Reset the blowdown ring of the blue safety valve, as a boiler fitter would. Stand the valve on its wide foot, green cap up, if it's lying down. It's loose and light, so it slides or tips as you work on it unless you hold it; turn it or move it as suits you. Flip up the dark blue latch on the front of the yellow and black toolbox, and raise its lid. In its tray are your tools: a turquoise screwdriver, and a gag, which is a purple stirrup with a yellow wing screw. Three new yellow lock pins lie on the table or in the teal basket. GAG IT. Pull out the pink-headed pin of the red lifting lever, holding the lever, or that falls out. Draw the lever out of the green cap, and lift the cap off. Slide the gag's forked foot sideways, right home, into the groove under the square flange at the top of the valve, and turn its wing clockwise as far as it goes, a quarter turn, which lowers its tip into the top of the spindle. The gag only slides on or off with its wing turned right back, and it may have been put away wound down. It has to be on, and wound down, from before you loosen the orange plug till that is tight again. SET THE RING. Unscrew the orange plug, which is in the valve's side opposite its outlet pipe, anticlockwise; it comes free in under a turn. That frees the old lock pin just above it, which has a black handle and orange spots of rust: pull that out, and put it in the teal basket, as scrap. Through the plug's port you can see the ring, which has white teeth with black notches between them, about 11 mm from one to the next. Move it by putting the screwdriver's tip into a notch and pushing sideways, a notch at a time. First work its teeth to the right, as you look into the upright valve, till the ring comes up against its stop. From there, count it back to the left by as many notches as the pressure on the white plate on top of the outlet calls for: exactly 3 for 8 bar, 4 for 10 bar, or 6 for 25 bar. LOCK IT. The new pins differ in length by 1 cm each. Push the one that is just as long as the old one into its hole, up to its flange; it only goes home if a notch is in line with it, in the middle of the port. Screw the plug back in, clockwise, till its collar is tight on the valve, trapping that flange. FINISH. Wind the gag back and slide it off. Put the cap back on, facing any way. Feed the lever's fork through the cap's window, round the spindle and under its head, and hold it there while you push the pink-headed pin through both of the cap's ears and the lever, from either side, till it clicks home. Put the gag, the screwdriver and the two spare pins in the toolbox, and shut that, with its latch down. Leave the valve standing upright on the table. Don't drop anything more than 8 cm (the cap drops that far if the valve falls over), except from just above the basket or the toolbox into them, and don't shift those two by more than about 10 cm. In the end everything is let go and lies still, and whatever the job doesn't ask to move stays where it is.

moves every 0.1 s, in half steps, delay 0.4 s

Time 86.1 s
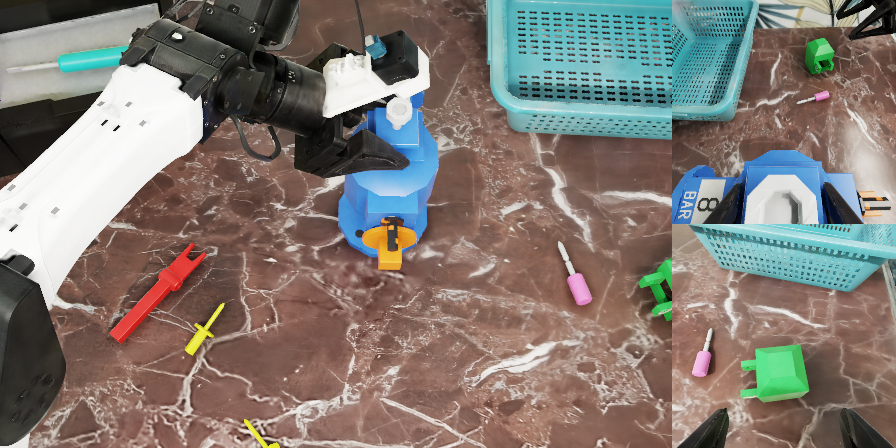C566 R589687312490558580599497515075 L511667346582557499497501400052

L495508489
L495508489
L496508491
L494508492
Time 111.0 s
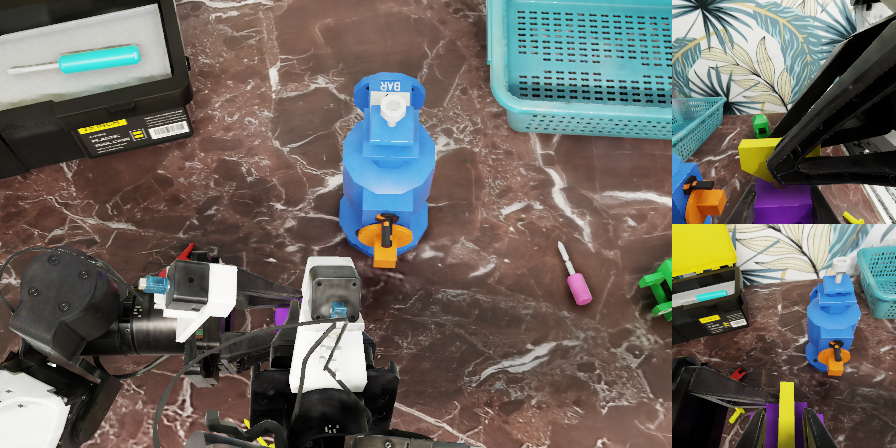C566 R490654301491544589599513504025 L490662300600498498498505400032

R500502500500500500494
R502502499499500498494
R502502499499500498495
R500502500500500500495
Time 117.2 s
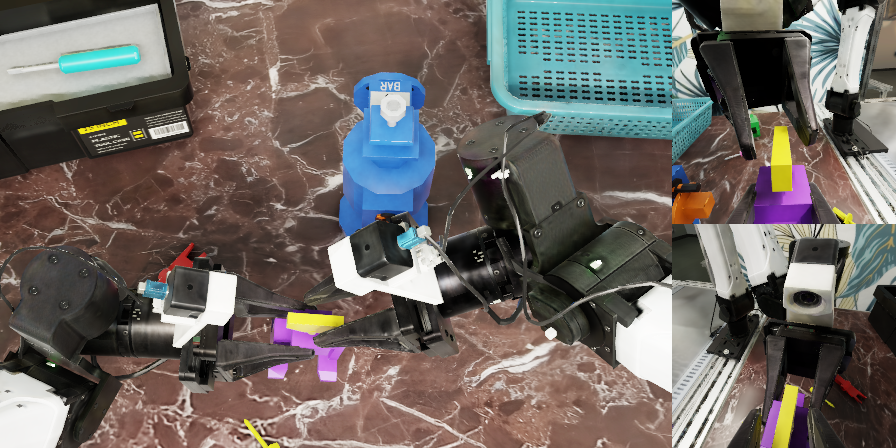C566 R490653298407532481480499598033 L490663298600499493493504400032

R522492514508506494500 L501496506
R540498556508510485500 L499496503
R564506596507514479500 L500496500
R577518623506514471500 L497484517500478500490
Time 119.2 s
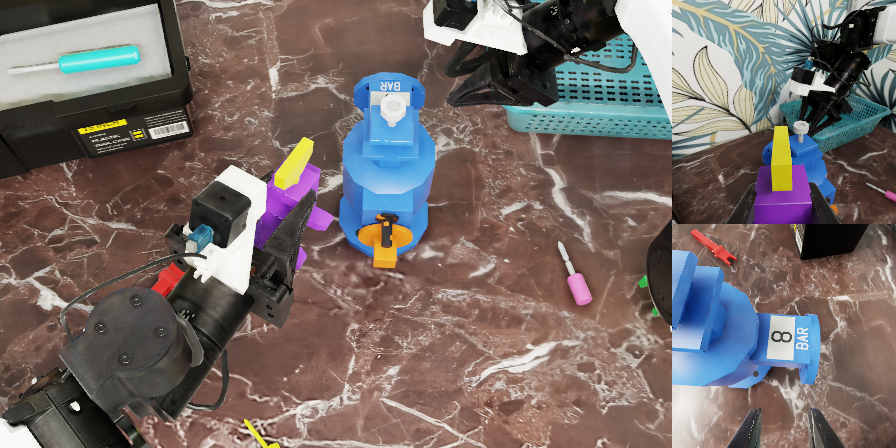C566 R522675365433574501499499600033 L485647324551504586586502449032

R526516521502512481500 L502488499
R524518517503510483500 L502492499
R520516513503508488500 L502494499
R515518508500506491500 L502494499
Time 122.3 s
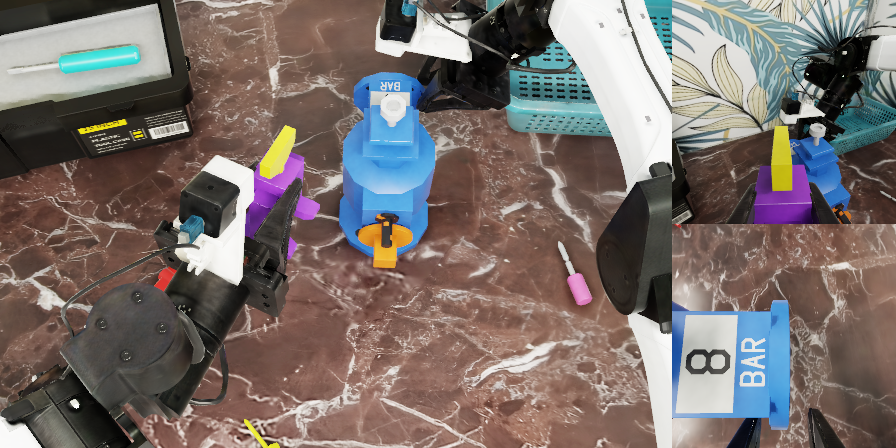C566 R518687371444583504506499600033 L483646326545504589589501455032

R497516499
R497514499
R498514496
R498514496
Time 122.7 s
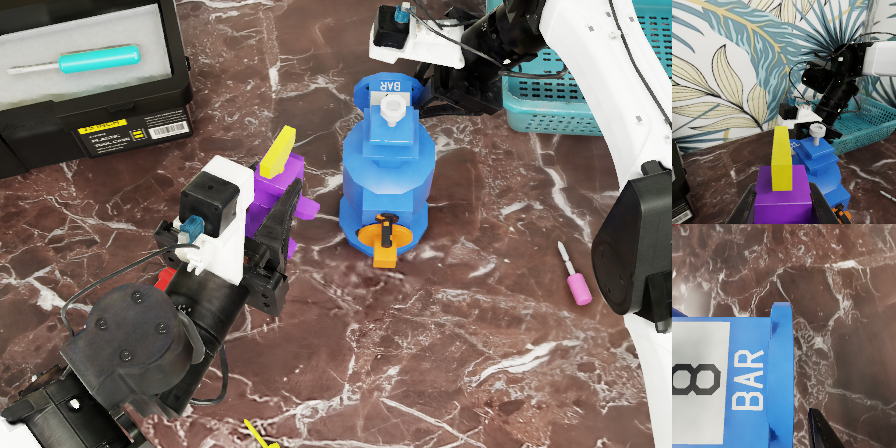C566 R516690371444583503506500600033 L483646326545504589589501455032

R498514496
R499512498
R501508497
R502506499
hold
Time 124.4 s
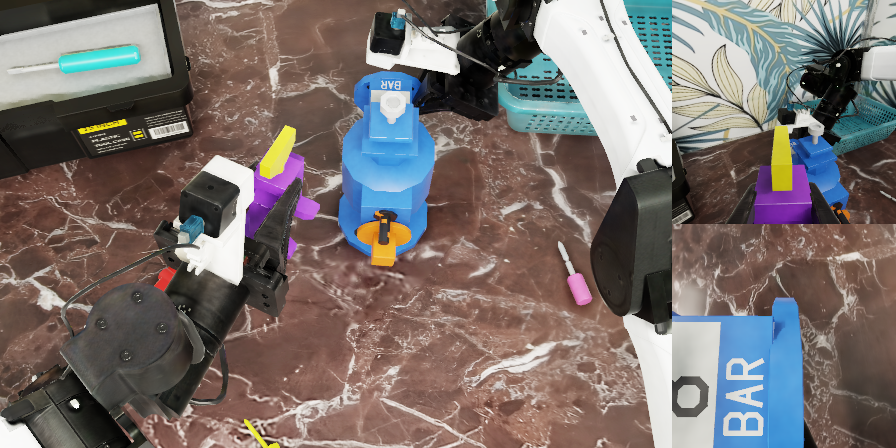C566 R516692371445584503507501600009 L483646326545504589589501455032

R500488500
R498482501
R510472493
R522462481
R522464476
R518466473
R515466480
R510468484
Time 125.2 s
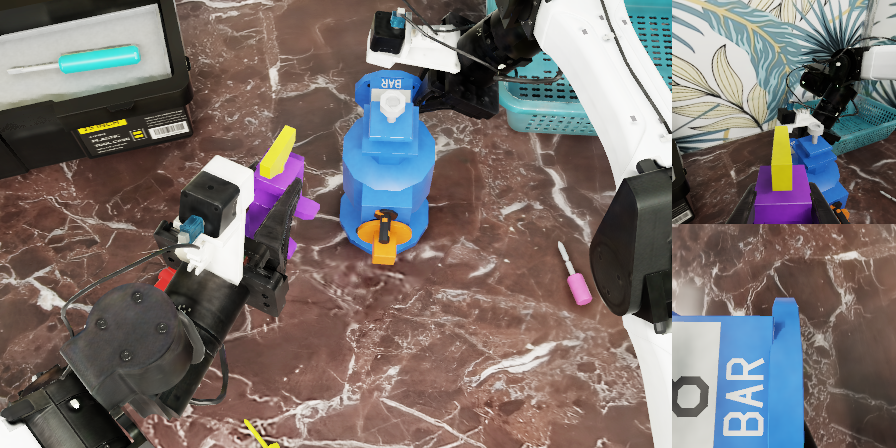C566 R516692371446584503507500600009 L483646326545504589589501455032

R508476485
R508482485
R508484485
R506490486
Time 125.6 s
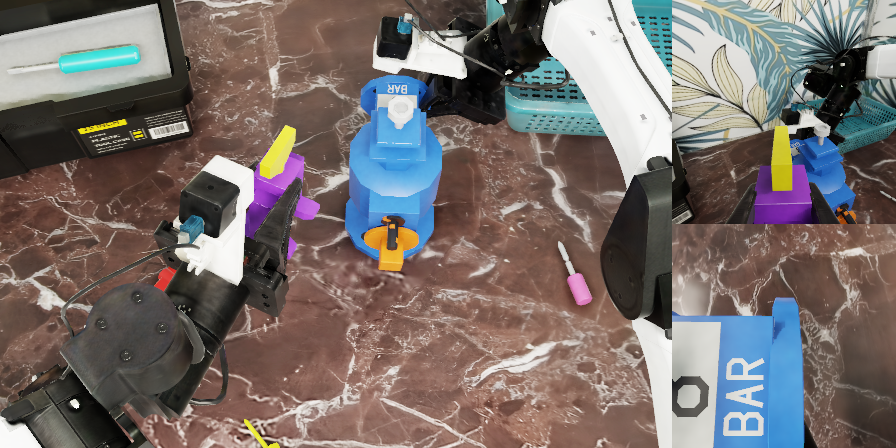C566 R518692369446584503506501600009 L483646326545504589589501455032

R507498488
R507502488
R507502488
R506502488
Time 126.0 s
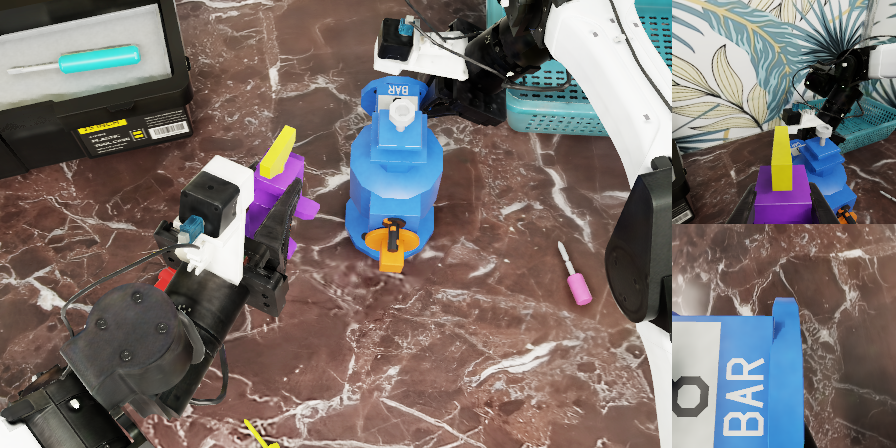C566 R518692369445584504506500600009 L483646326545504589589501455032

R505502487
R506502488
R506502488
R506502488
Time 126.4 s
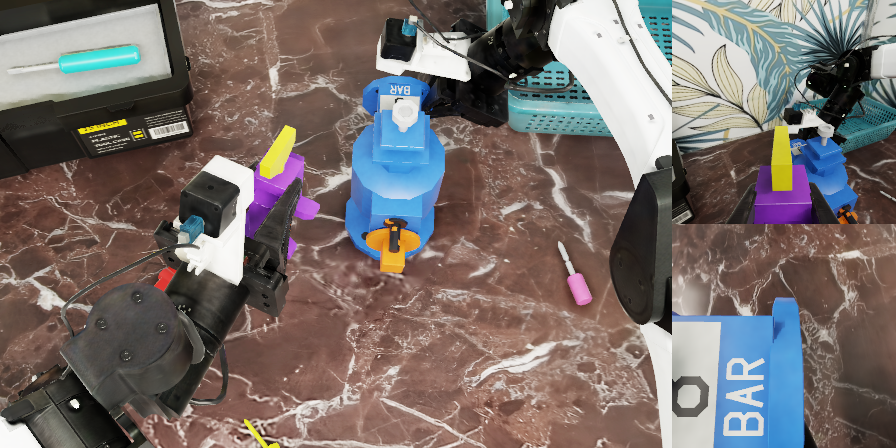C566 R518692369444583504507499600009 L483646326545504589589501455032

R505502487
R503502488
R504502489
R504504489495498498492
R504504489495498498492
R504502489
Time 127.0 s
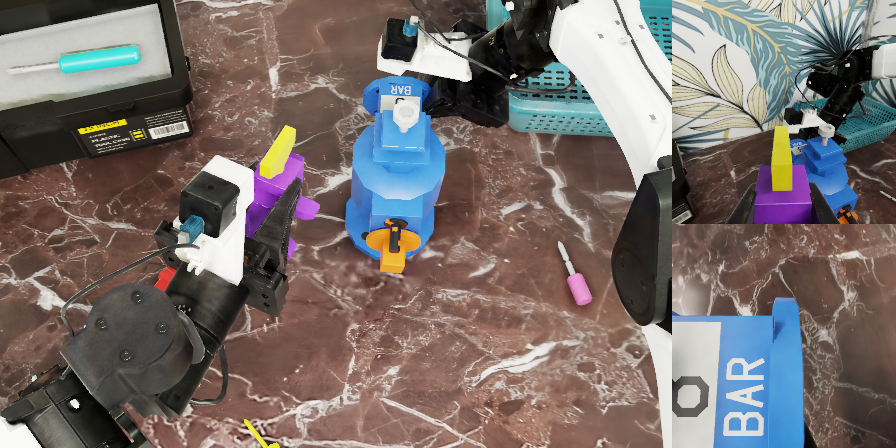C566 R518692369444583505507499600009 L483646326545504589589501455032

R503502492
hold
hold
hold
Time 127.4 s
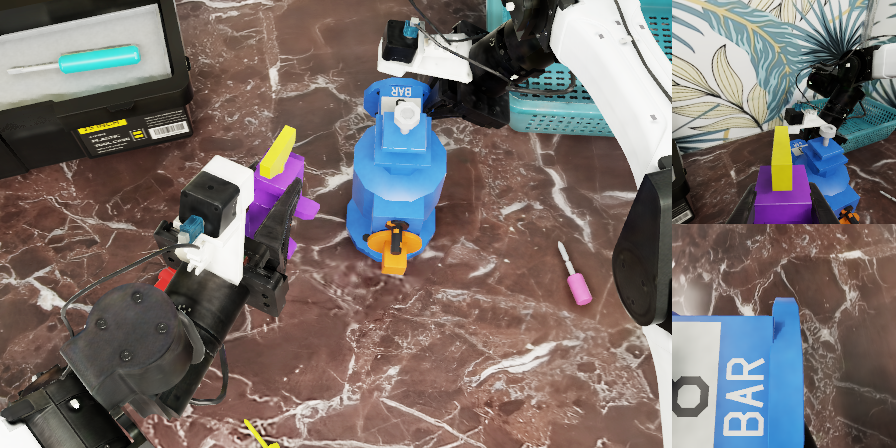C566 R519692368445583504506500600009 L483646326545504589589501455032

L508500534512482497490
L516500565521464492490
R497498504 L521504594531448490490
R496498506 L517498599537440489490
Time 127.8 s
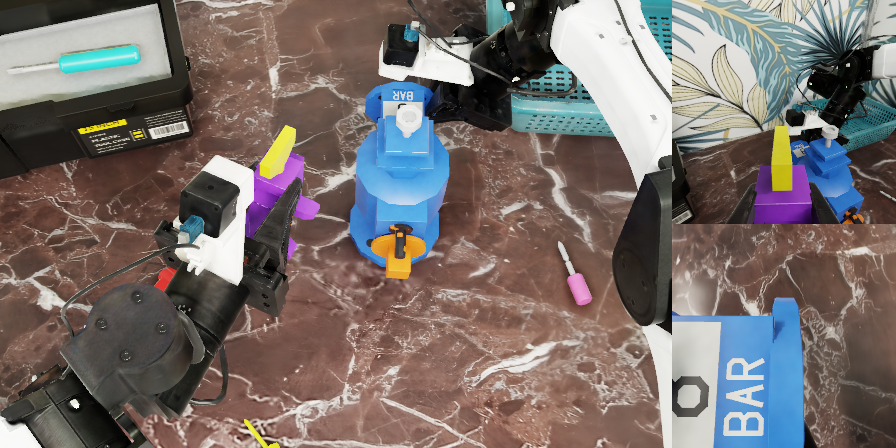C566 R519692367445584503505500600009 L483646326545504589589501455032

R495498507 L499474576537446484490
R495498507 L489458550532456484490
R495498507 L489460519523472487490
R496498506 L502476504514484491490
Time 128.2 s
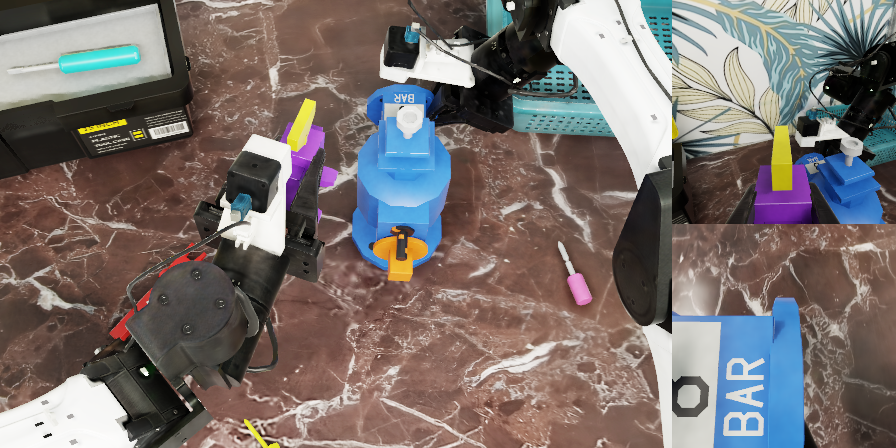C566 R519692367446584501505502600009 L488651337532498595595504468032

R496498506 L525502497504492498490
R496498506 L540518496500496504490
R496498506 L535526499497498508490
R496498506 L518528500495498509490
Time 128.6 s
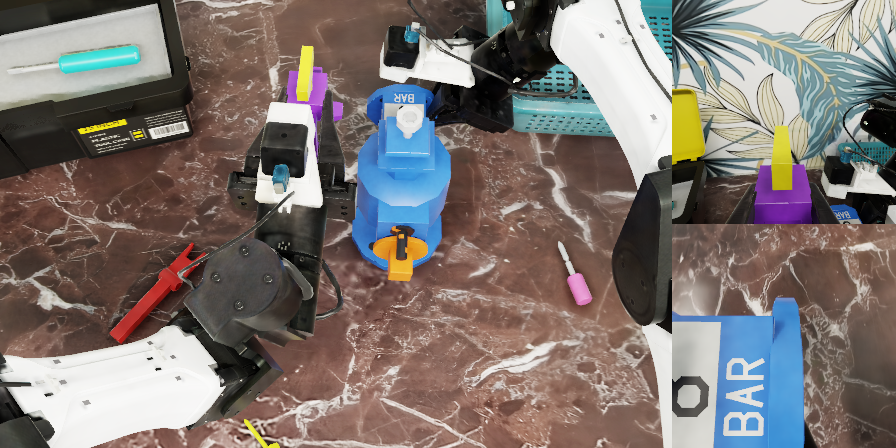C566 R519692367446584501505502600009 L489645346511482598599500489032

R496498506 L505528502495498509490
R496498506 L504526503495498507490
R496498506 L505526502495498509490
R496498506 L505526502495498509490
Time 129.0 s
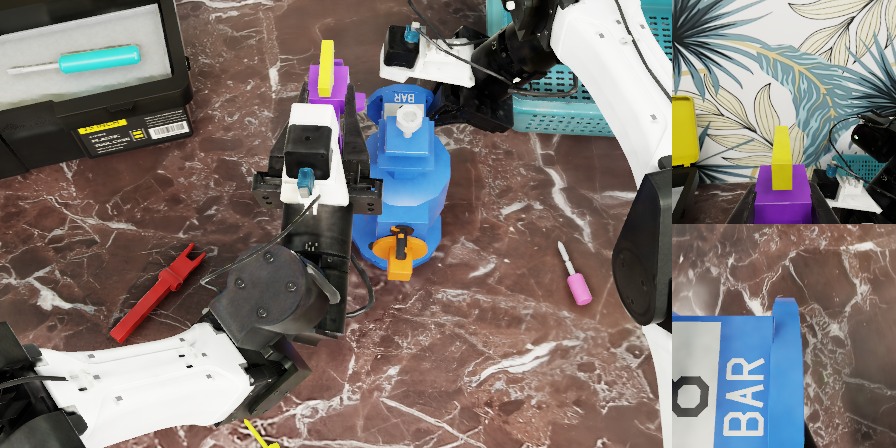C566 R519692367446584501506502600009 L494643345509479597599498490032

R497498504 L507526501495500509490
R497498504 L507520501496500506490
R497498504 L504512498
R499498503 L502508499
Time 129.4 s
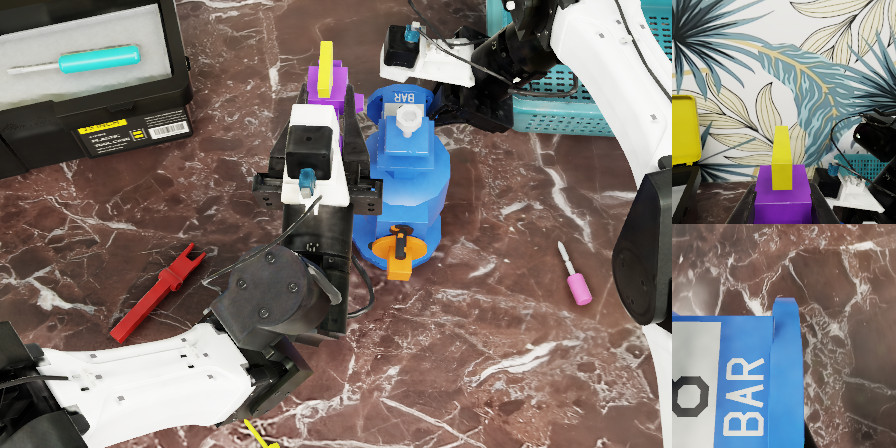C566 R519692367446584501506502600009 L493644345508479598600499491032

R499498503 L500506500
R499498503 L500506500
L500506500
L500504500
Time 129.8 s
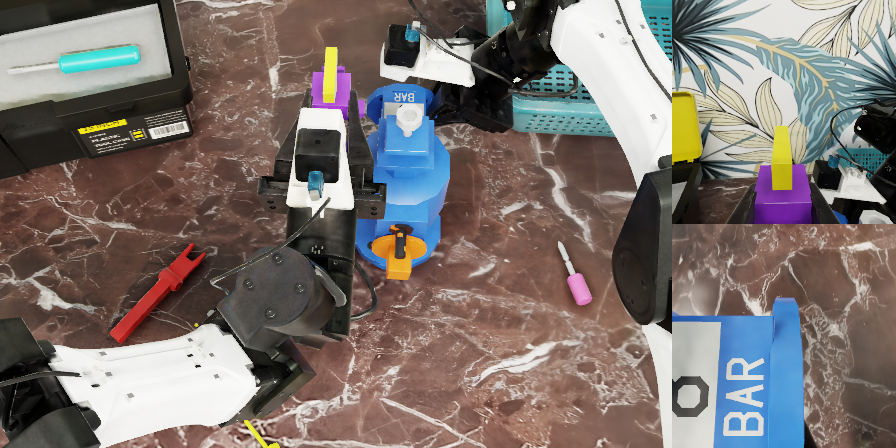C566 R519693367445584501506502600009 L494646345509481598600501491032

L500506500
L500506500
L500504500
L500504500
hold
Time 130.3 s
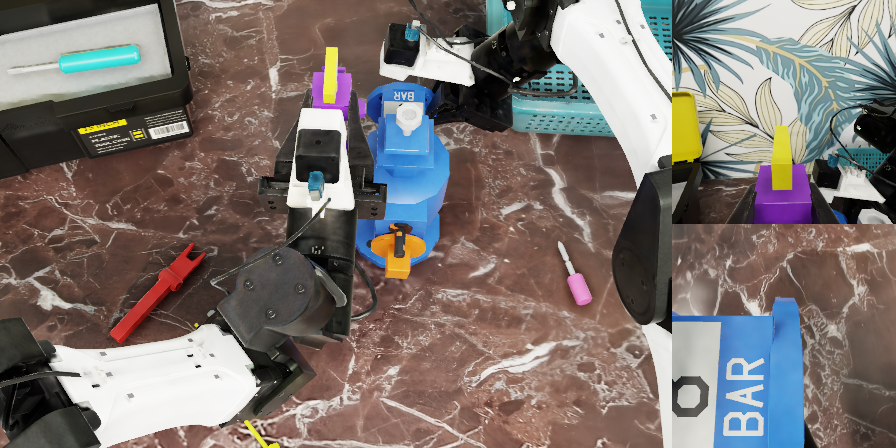C566 R519692367445584502506502600009 L494646345509481598600501491032

hold
hold
hold
hold
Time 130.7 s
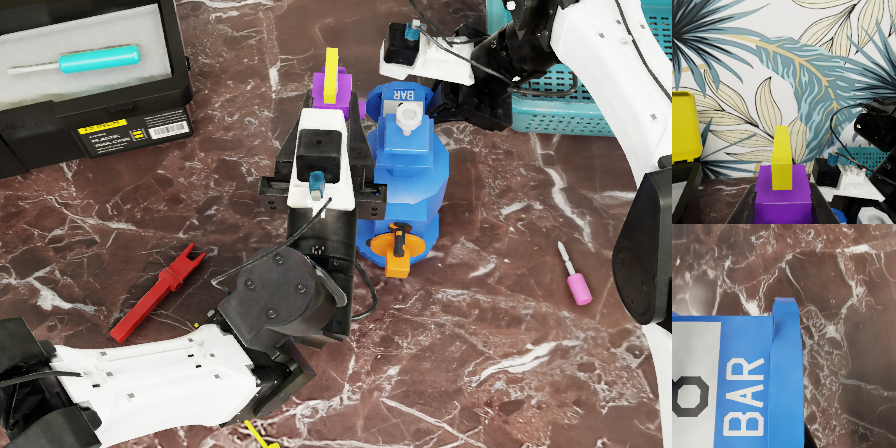C566 R519692367445583502506501600009 L494646345509481598600501491032

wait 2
L505502502
L511506504
L516506506
L521500506
L524488504504500494490
L527480500505500493490
L520480499504500494490
L513480500504500494490
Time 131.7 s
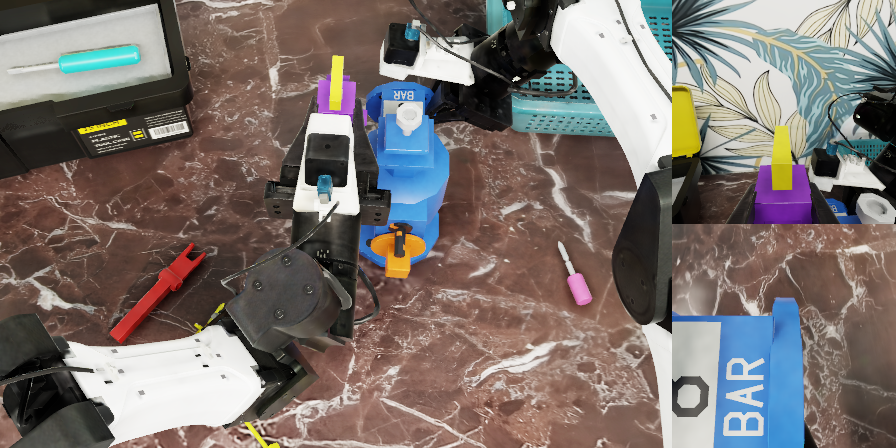C566 R519692367445583502506501600009 L495650345509483598600504491032

L513484500504502494490
L513486500504502494490
L513488500505502496490
L513490500506504495490
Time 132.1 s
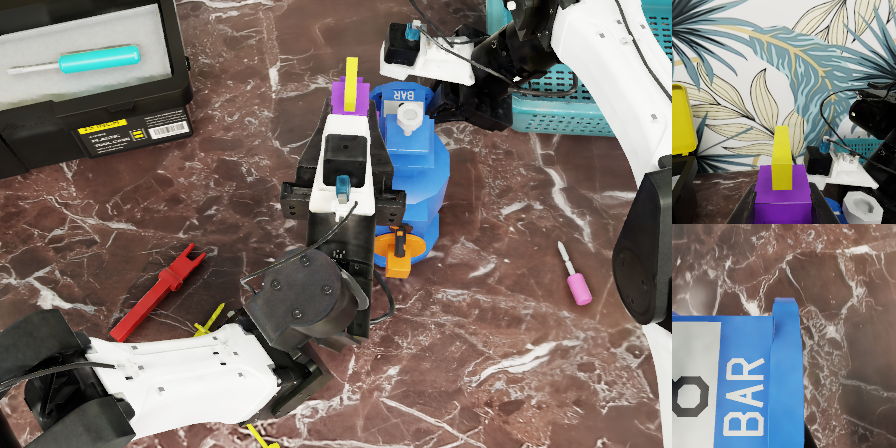C566 R519692367445583502506501600009 L498651345508483598600503492032

L517486498505504493490
L521482498505504493490
L528478498505504493490
L531476496505506493490
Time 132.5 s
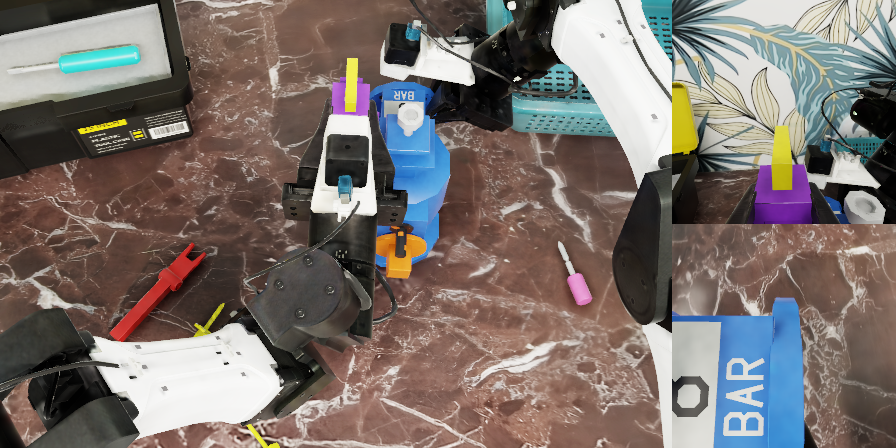C566 R519692367444583502506501600009 L498651346508484598600504493032

L533476495505506493490
L537476493505508493490
L543476492507510492490
L546476493507512492490
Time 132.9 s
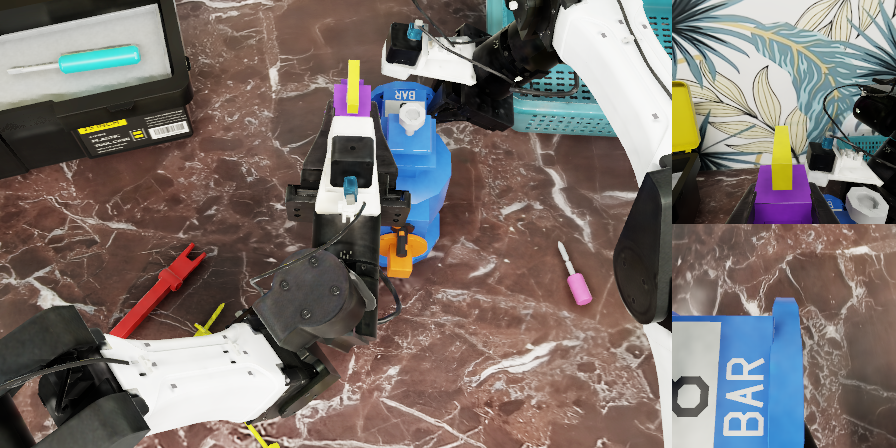C566 R520692368444583502506501600009 L498652346506484599600504495032

L543476492507514492490
R495500498 L542476491506516490490
R495500498 L539476490506518490490
R495500498 L541476489506518490490
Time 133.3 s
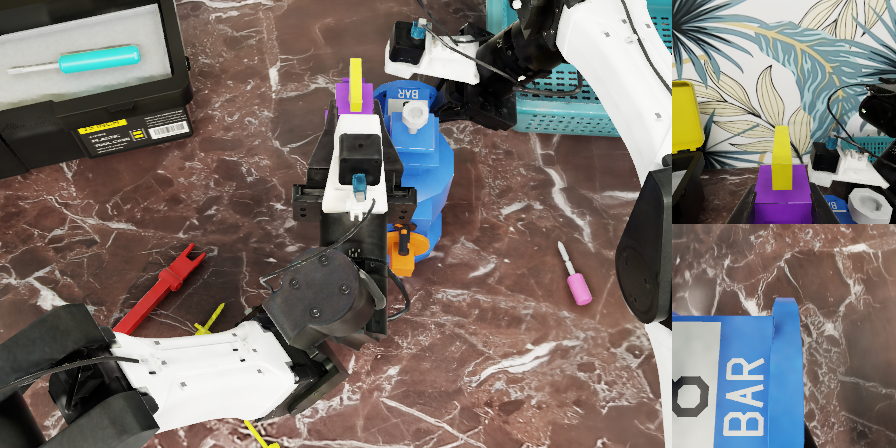C566 R520692368444583502507501600009 L499652346503484599600505498032

R495500498 L541476489506518490490
R496500500 L541476489506518490490
R496500500 L539476490506518490490
R496500500 L539476490506516490490
R496498500 L539476490506516490490
R496498500 L524476490506518490490
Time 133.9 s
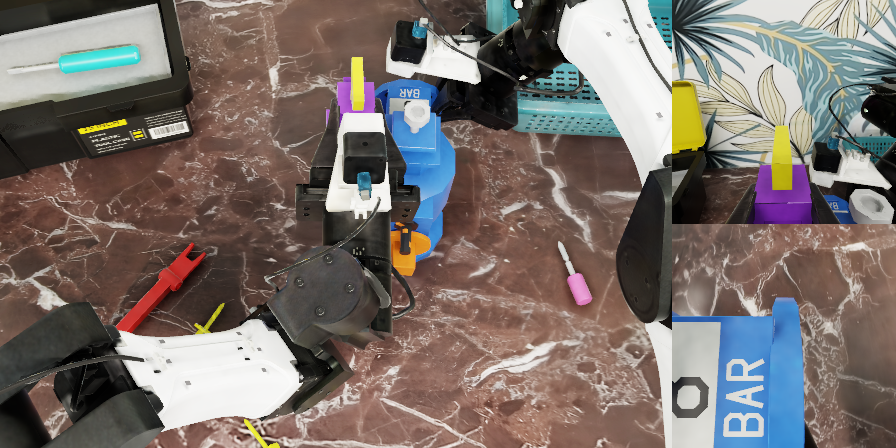C566 R521692368444583503507501600009 L499652347502485599600505499032

R496498500 L512476492509518491490
R496500500 L498476492507518492490
R496498500 L488476494507518492490
R496500500 L488474494507516492490
L478464500506508490490
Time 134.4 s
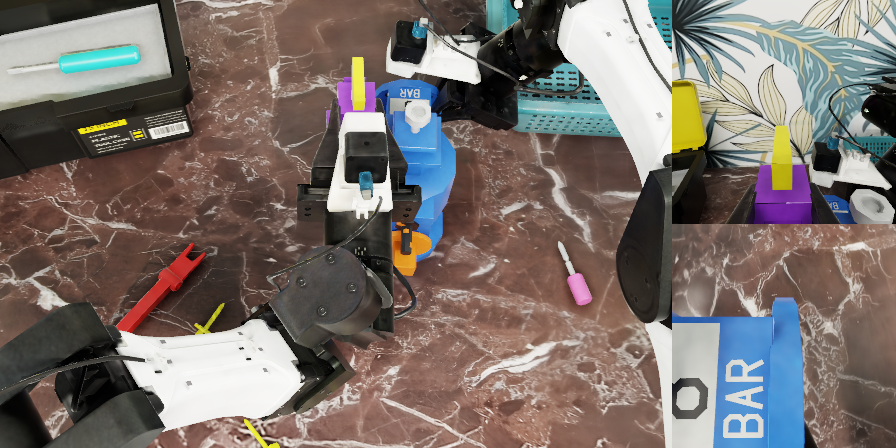C566 R521692368444583503507501600009 L499652347501485599600505499032

L471456501506502490490
L476454501505502491490
L484452499507500492490
L491454500506500490490
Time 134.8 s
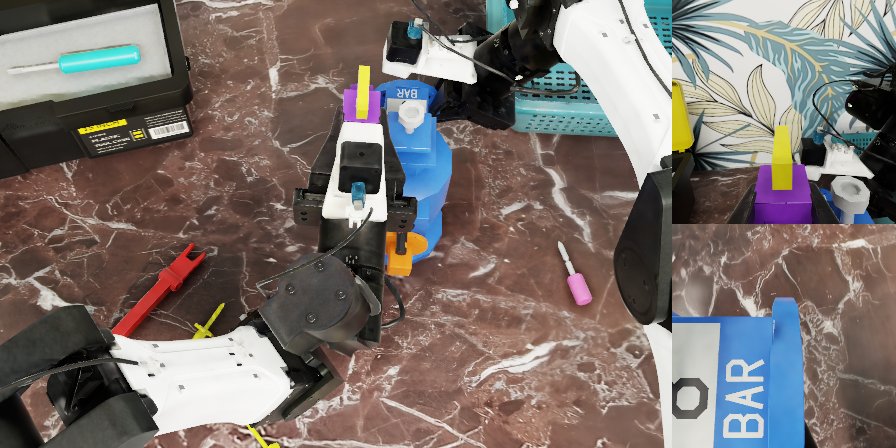C566 R520692368446584503508501600009 L500653345509484598600505491032

L496454500508500489490
L495454503508498489490
L491454504508498489490
L490454503508498489490
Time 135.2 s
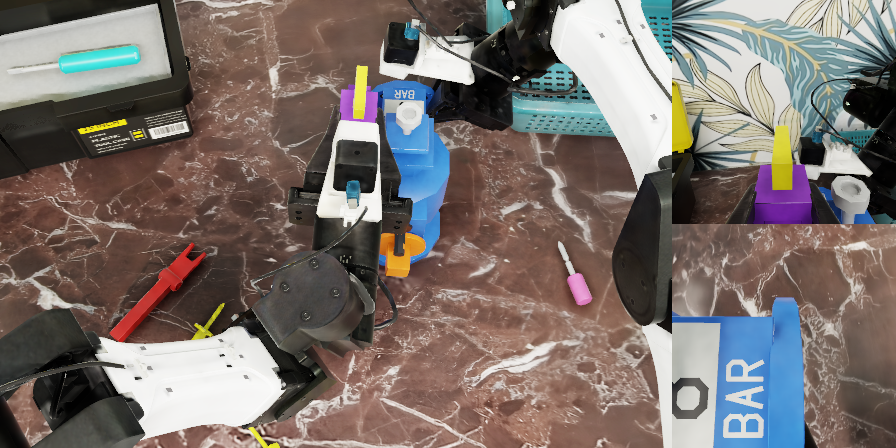C566 R519692368446584503507501600009 L500653345511485598599506490032

L490454503509498487490
L490454503509498487490
L490454503509498487490
L490456503510498488490
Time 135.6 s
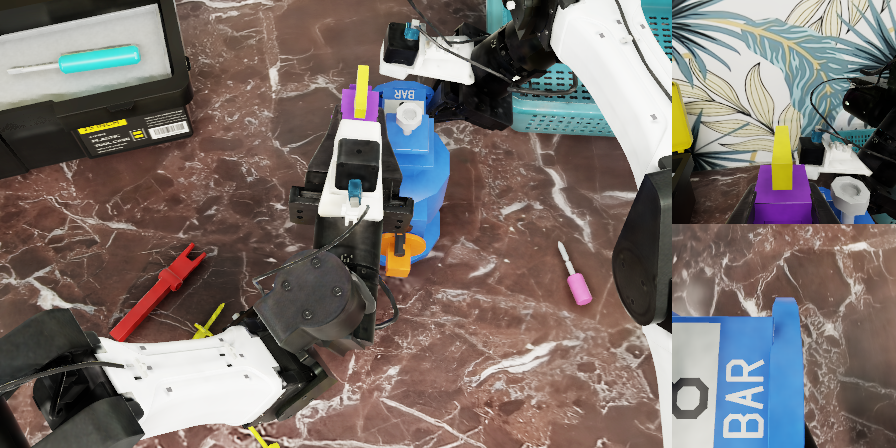C566 R519692368446584503507501600009 L500653345511486598599507490032

L489458501508498489490
R504502500 L489462501508498489490
R504504498 L490466498506500490490
R505506497 L492466497506500490490
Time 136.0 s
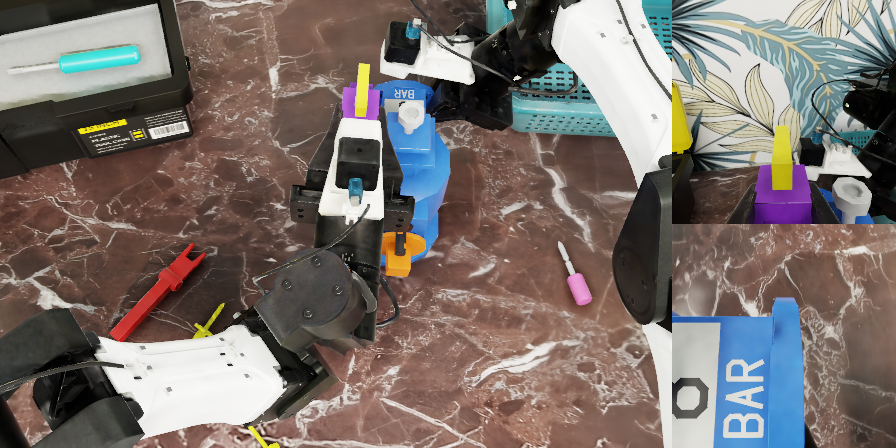C566 R519692368444583503506501600009 L500653345511485598599506490032

R505506497 L494470496506500490490
R508508498499500494492 L495472498506500490490
R509510500500502491492 L495474498506500490490
R509508500501502493492 L495474498506500490490
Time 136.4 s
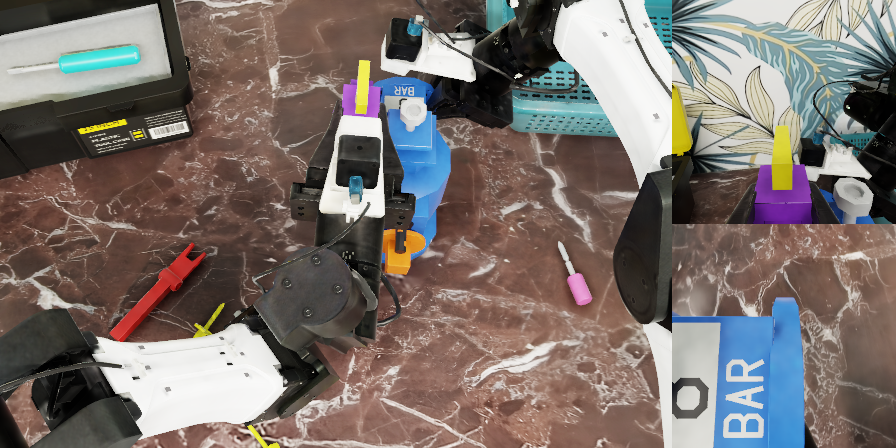C566 R519691368443582503506501600009 L500652345511485598599506490032

R509510500501500493492 L495476498506500490490
R508508498499500494492 L495476498506500490490
R506508499499500494492 L495476498505500491490
R506508499499502494492 L495476498505500491490
R507508501499500494492 L495478498505500491490
R507508501 L496478497505500493490
R507508501 L496480497505500493490
R507512501 L497484499505500493490
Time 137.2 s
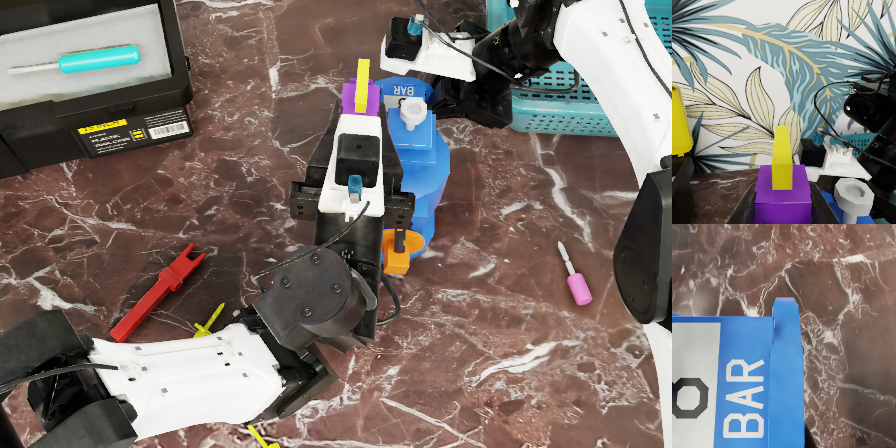C566 R518691368442582502506502600009 L500651345510485598599506490032

R507514501 L497484499504500494490
R507512501 L497484499504500494490
R507512501 L497494499504500494490
R507514501 L497502499504500494490
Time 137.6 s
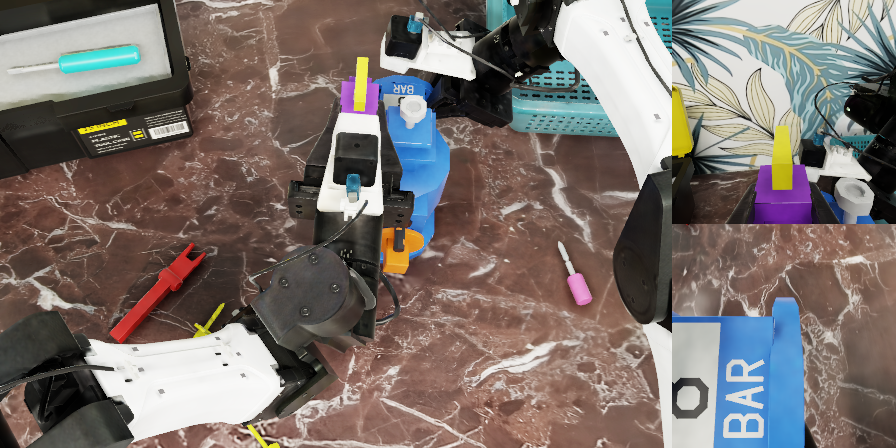C566 R518690368442582502506502600009 L500650345510484598599505490032

R507512501 L496510500504500494490
R507512501 L496518500504500494490
R507512501 L496520500504500494490
R507512501 L496522500504500494490
R508512503 L485522501504500494490
R507514501 L476522501504500494490
R507514501 L463522502504500494490
R507514501 L458522500
R502510499 L464532500
R489498496497500508492 L486602507479502530490
R489498496497500508492 L518664518464502551490
R490498498497500508492 L537690526456502561490
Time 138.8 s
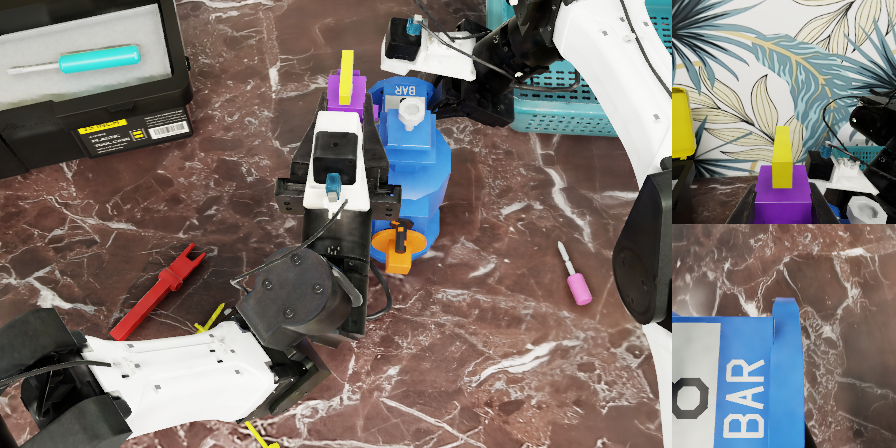C566 R520691368446584503506500600009 L495644345507476597599495491032

R492498497499500507492 L544686527455502562490
R492498497499500507492 L544686527455502562490
R492498497 L545688529453502563490
R489498496 L545688529453500563490
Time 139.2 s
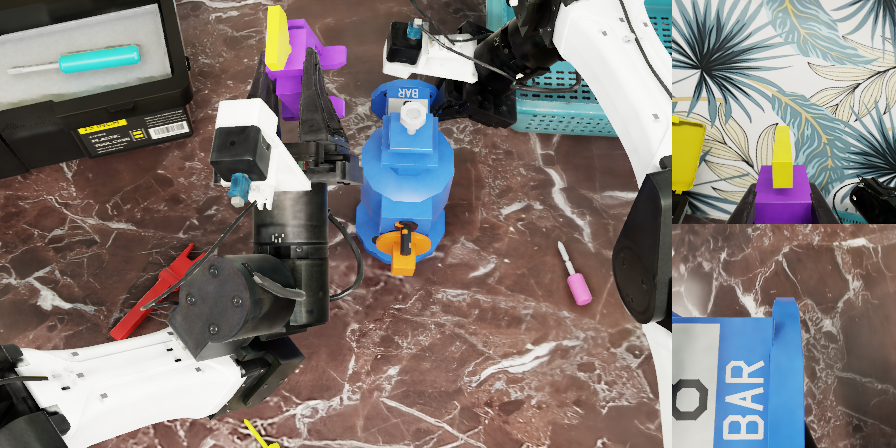C566 R521692368447585503506500600009 L486628343501461592597477489032

R489498496 L543678530455500559490
R490498498 L541658529459500553490
R490498498 L533626522466500545490
R490498498 L526588516475500535490
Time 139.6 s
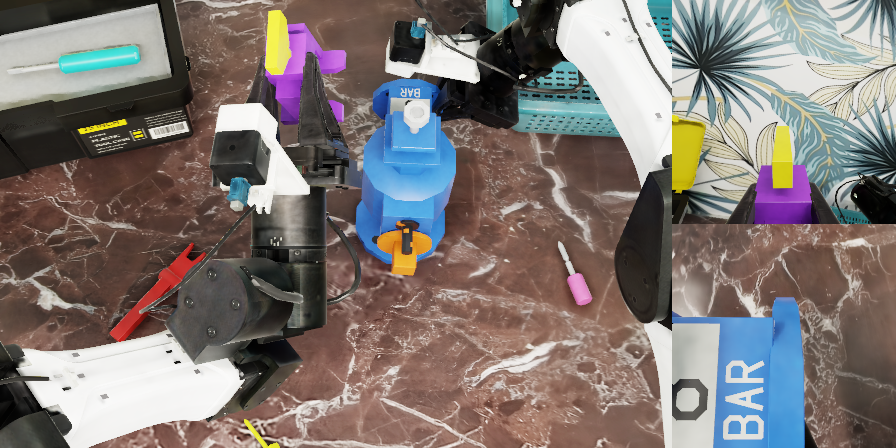C566 R521692368446584503507501600009 L486630342502462592597478489032

R490498498 L519548511481500525490
R490498498 L517520507485500520490
R490498498 L518502505487500515490
R489498496 L518484505492500511490
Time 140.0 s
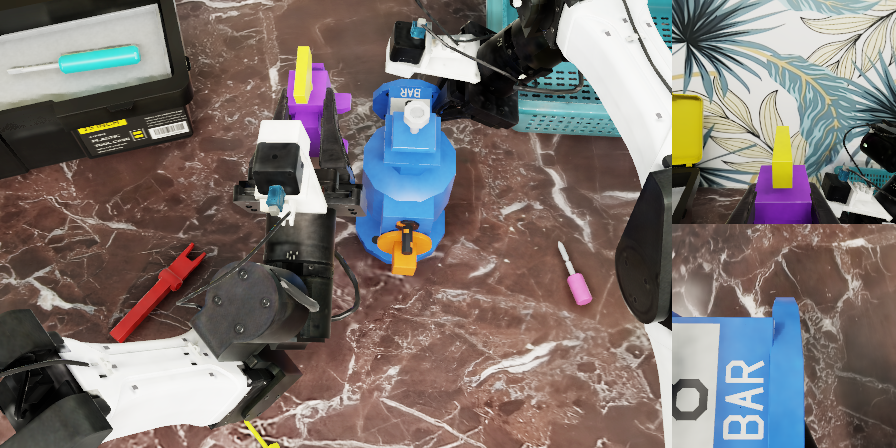C566 R521692368446584503507500600009 L489645345507473596599492490032

R490498498 L517476503495498504490
R490498498 L520472499
R489498496 L521478497
R490498498 L514484497
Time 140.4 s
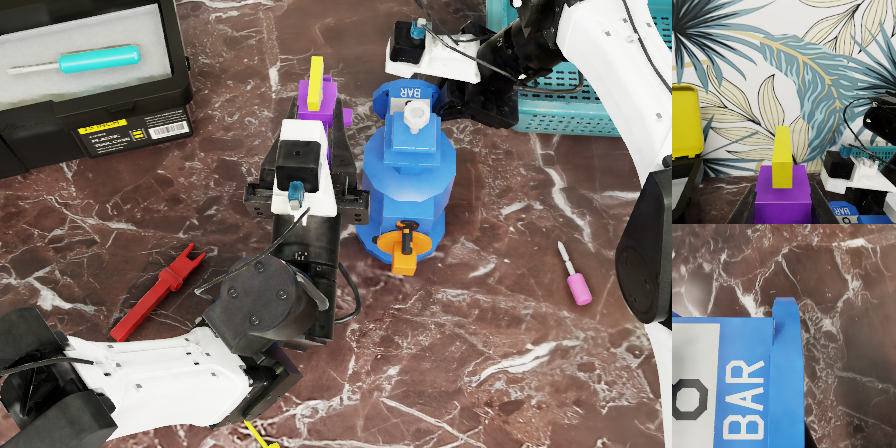C566 R521692368446584503507500600009 L491650346509480597600500491032

R490498498 L507492501496496502490
R490498498 L501496502495496504490
R490498498 L501498502495496504490
R490498498 L502498504495496504490
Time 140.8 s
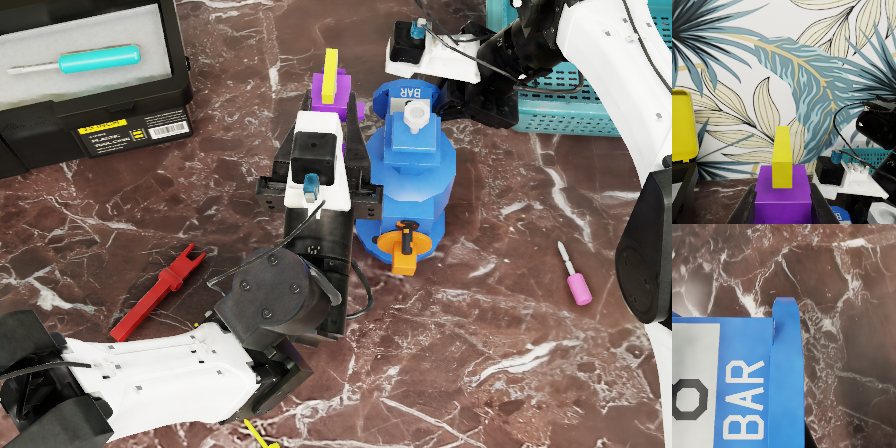C566 R521692368446584503507500600009 L494647346510479597599500489032

R489498496 L501496502495496503490
R490498498 L501496502
R490498498 L500494500
R490498498 L499492498
R489498496 L499488498
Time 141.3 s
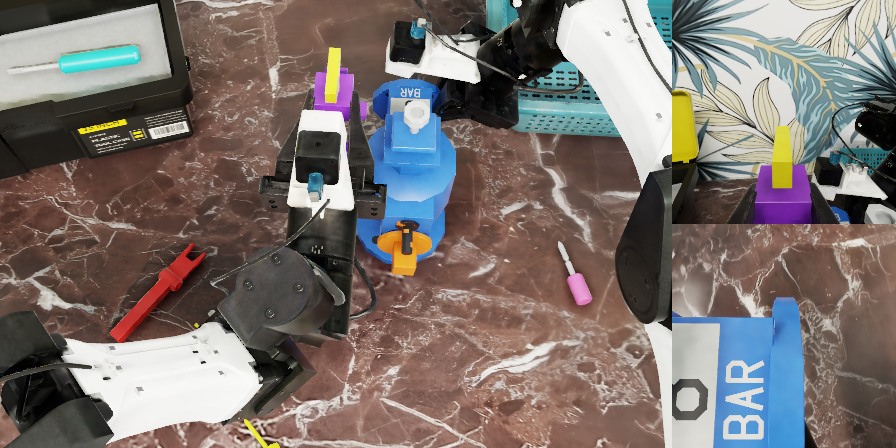C566 R521692368446584503507500600009 L494647346510480597600501490032

R489498496 L499488498
R490498498 L499490498
R490498498
R489498496
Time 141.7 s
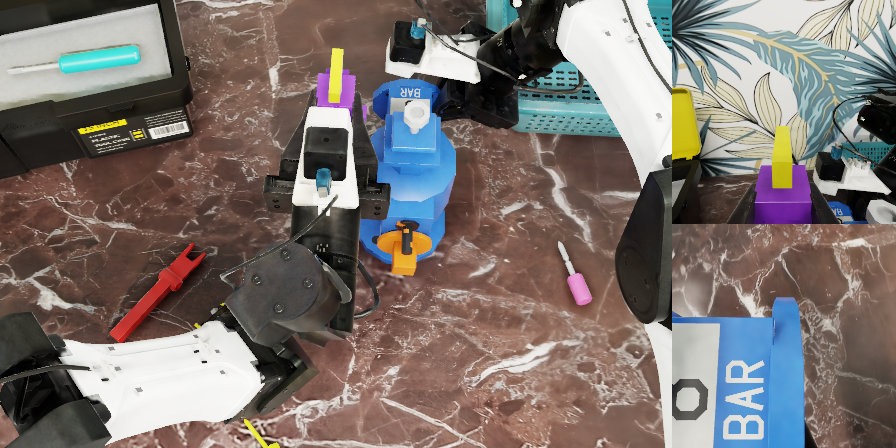C566 R521692368446584503507500600009 L495648346509482598600503492032

R490498498
R490498498
R490498498 L505500502
R490498498 L513500505
